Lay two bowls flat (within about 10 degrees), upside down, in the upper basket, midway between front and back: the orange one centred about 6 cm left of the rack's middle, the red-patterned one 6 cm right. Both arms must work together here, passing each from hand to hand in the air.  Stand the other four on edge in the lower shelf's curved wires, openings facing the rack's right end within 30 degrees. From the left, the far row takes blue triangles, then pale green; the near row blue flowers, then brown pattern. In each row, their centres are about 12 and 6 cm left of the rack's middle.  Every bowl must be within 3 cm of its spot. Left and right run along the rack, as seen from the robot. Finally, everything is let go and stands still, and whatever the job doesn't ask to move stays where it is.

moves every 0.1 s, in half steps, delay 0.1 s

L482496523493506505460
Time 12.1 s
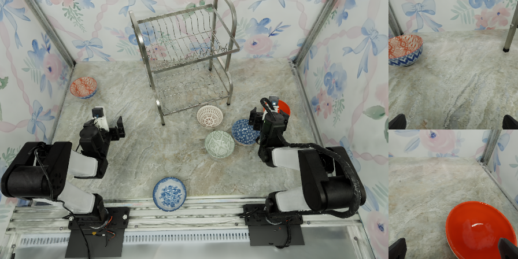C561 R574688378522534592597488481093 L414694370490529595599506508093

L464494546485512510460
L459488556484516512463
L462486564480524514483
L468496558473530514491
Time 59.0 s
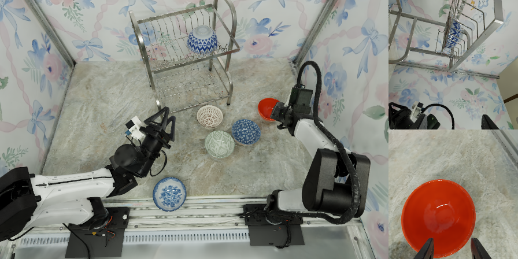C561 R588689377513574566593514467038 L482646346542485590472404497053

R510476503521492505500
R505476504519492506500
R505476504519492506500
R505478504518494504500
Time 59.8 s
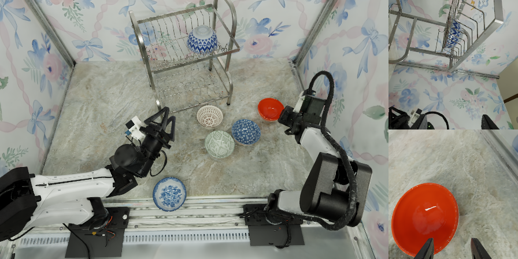C561 R593689374509569572592521468038 L482646346542485590472404497053

R493478507510494500500
R495480506510496500500
R495480506510496500500
R496484505507496500500
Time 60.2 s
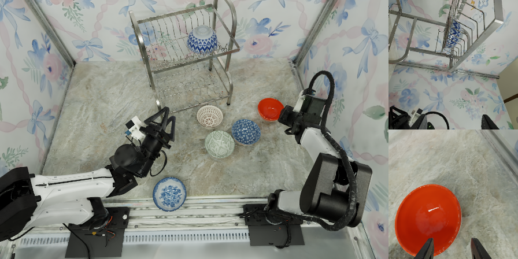C561 R593688375508567573593522469038 L482646346542485590472404497053

R497490502
R498496501
hold
hold
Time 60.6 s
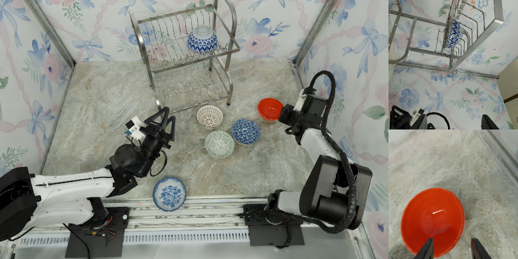C561 R592686375507565575593523471038 L482646346542485590472404497053

hold
R507516524
R515532546503500500500
R519542560
R519534560
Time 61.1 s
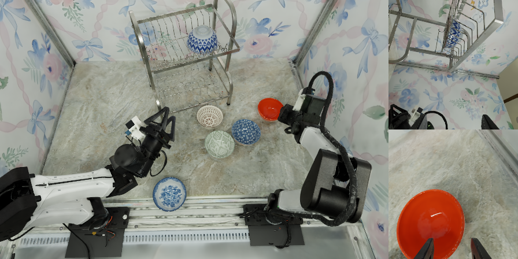C561 R593691378507566575593523471038 L482646346542485590472404497053

R517514554507500500500
R514506547512500499500
R511512536507500500500
R509518526
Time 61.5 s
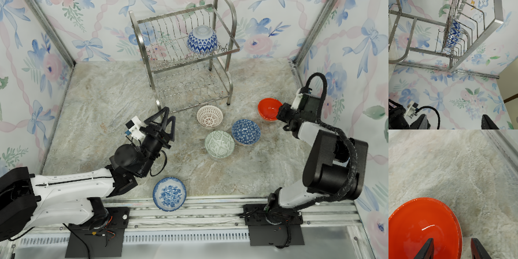C561 R595696384506566575593524472038 L482646346542485590472404497053

R507516520
R506514518
R506516518
R506520515
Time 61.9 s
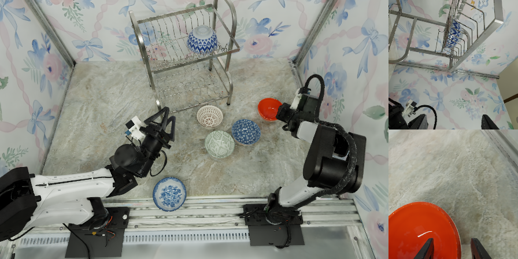C561 R595698385506565576593524472038 L482646346542485590472404497053

R505524514
R504520512
R503516510
R503512508
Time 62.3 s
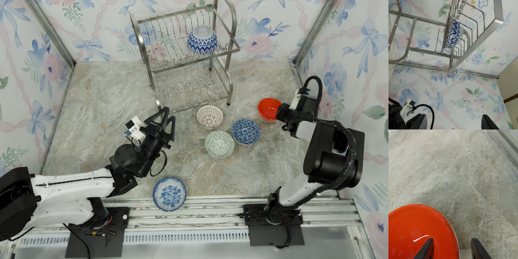C561 R596700387506564576593524472038 L482646346542485590472404497053

R502512506
R501512504
R502514503
R502512503
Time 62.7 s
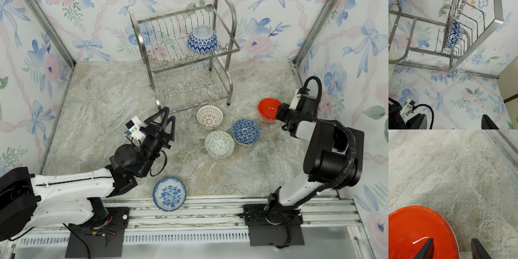C561 R596700387506564577593524472038 L482646346542485590472404497053

R502504503
R502496506
R502494506
R502494503
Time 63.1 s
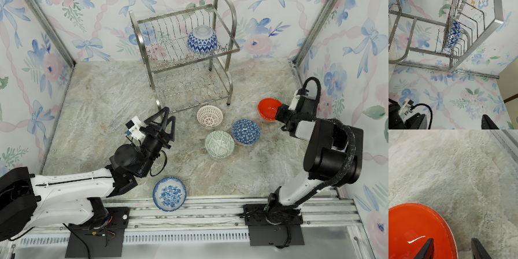C561 R596702387506565576593524472038 L482646346542485590472404497053

hold
hold
hold
R500502500500500500462
R499502498500500500462
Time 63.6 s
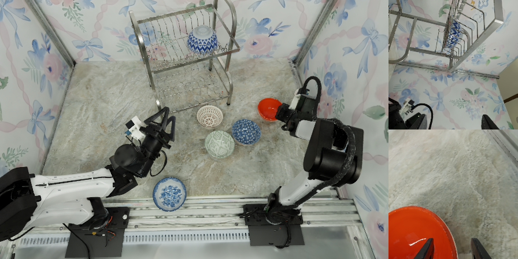C561 R596701388506565576593524472027 L482646346542485590472404497053

R500502500500500500484
R500502500500500500494
R499502498500500500494
R500500500500500500494
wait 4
R500496500
R500490500
R500480500
R499470498
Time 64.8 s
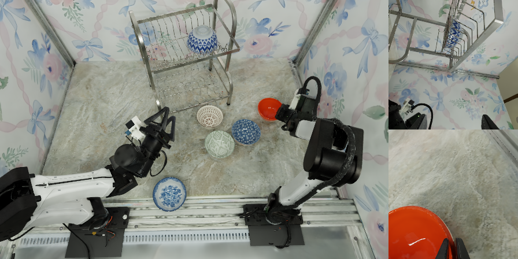C561 R596701388506565576593524472008 L482646346542485590472404497053

R499470498
R500472500
R500474503
R500476503
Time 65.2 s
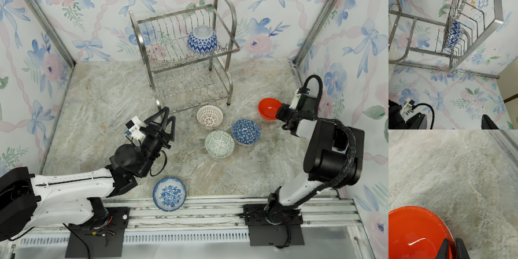C561 R596701387506566575593524472008 L482646346542485590472404497053

R500476503
R500476503
R501478504
R500484503
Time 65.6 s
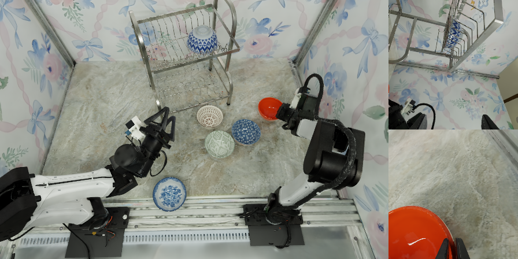C561 R596699387506565575593524472008 L482646346542485590472404497053

R500494500
hold
hold
hold
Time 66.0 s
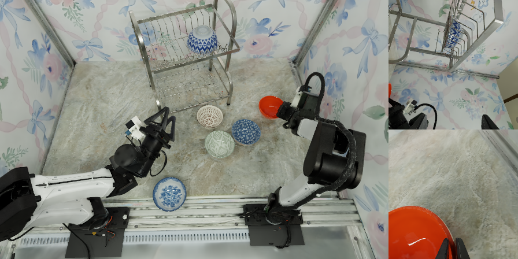C561 R596697388506565576593524472008 L482646346542485590472404497053

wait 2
R484476494500500507494 L511494505499496498500
R469450490499500513494 L523488511498490497500
R459432487498500518494 L529484513497486495500
R442434485497500524494 L534476517497484492500
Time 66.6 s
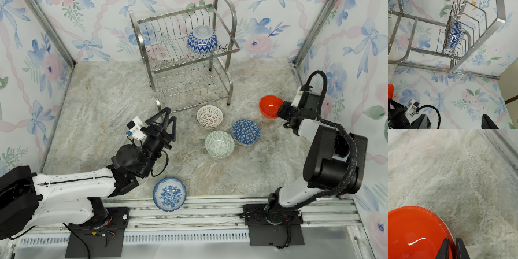C561 R595693386506565576592526471008 L484646346541486590473404497053

R427452476492500533494 L529474516497480490500
R417474466485500538494 L526476516497478490500
R439492473485500530494 L517484513497482492500
R440488474486500532494 L515482514497482492500
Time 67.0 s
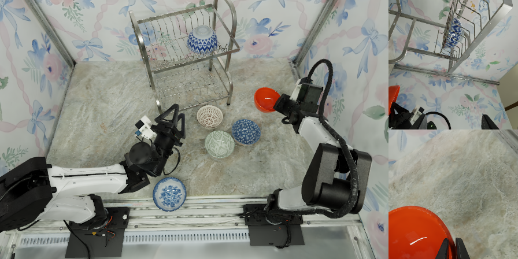C561 R585682384497564577588537472008 L490644348535486593470405497053

R434482473487502534494 L517480517497482492500
R422472470490500537494 L529478516497482492500
R413462468492500540494 L533482516497482492500
R416460469490500541494 L532486514495480493500
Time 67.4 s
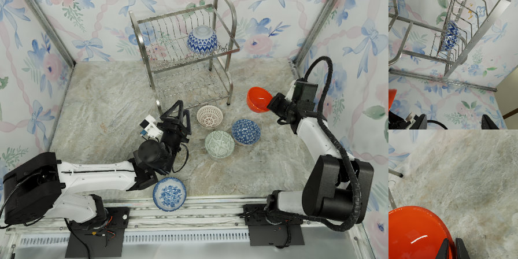C561 R575678380487566574582549470008 L493641349528486595467406496053

R417464471487502541494 L531488512495480493500
R416466469487502541494 L519492509497484495500
R416466469486502542494 L507496507498488497500
R420466467487502541494 L501500504497492500500
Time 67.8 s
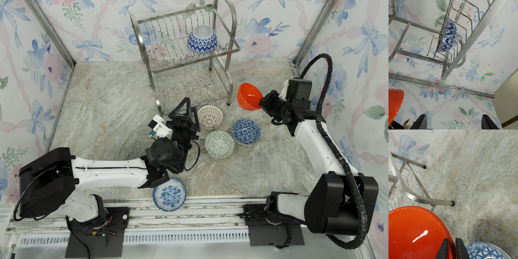C561 R562671376475565572572562469008 L497639350521487597465407495053

R421462468487502541494 L503500505
R421460468487502541494 L506500505
R422458470487500541494 L508500504
R423456471487500541494 L507502503
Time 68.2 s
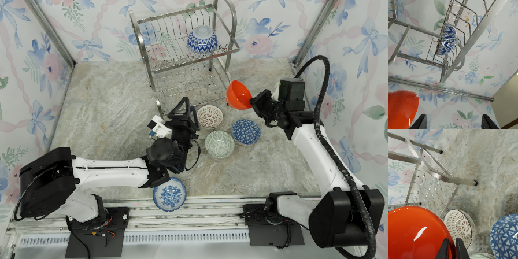C561 R550665371463562570559573466008 L496639351518487597464407494053

R422456470487500541494 L506506501
R423456471486502539494 L504506499
R423454471486502539494 L503504500
R427452474488502538494
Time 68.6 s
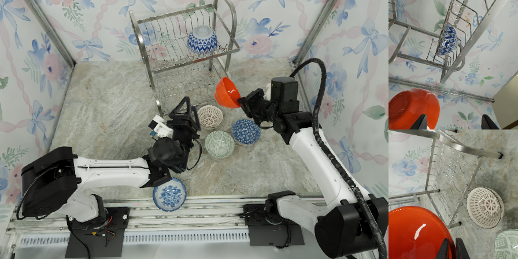C561 R538658366451557566545582463008 L497639351518487598464407494053

R434454476490502537494
R452464485493502527494
R460466492495504523494
R463464497496502522494
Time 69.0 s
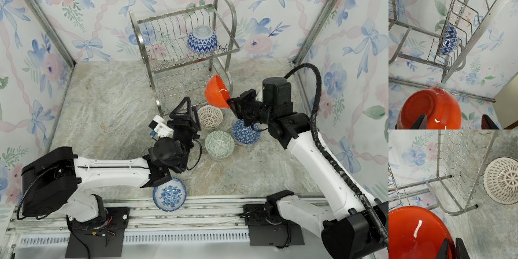C561 R528653361443553563532585458008 L497640351518488598465407495053

R463464497500502520494
R468464500501502519494
R472466503504502517494
R476468505505502514494
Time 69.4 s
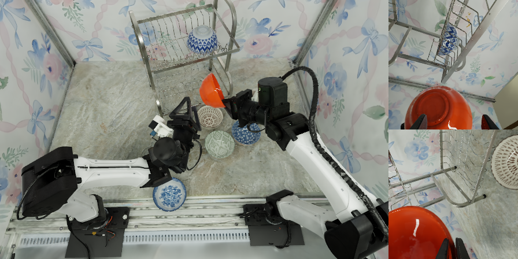C561 R523650359438550561524585454008 L497640351518488598465407495053

R478470504505502511494
R481470504505502511494
R482470506505502511494
R483470507507502510494
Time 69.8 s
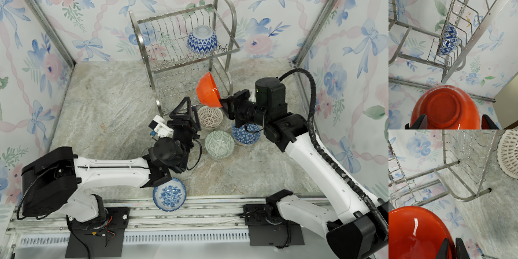C561 R520649358436548560520586453008 L497640351518488598465407495053

R487474509507502507494
R493478510508502504494
R497480512508502504494
R497480512508502504494
